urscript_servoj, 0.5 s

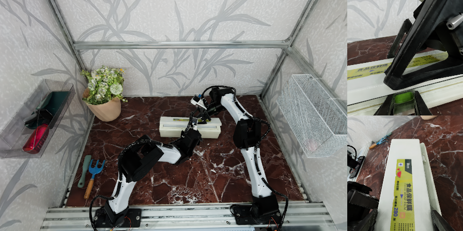R joints 12 152 145 -85 -62 -60, 454 -53 115, -21 85 -48, 88 -4 -47, 73. L joints -49 119 63 35 -33 -11, 407 -51 91, 91 -26 -33, -28 -96 -1, 25. Camera -142 66 880, 63 -1 -77, -2 -100 0
servoj([0.2081, 2.6443, 2.5254, -1.4777, -1.0821, -1.0556]) # right
rq_move(60) # right
servoj([-0.8613, 2.0763, 1.0969, 0.6074, -0.5723, -0.1907]) # left
rq_move(187) # left

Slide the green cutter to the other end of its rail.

servoj([0.2126, 2.6432, 2.5191, -1.4898, -1.0879, -1.0471]) # right
rq_move(68) # right
servoj([-0.9996, 2.2787, 1.4657, 0.3959, -0.6918, -0.2691]) # left
rq_move(215) # left
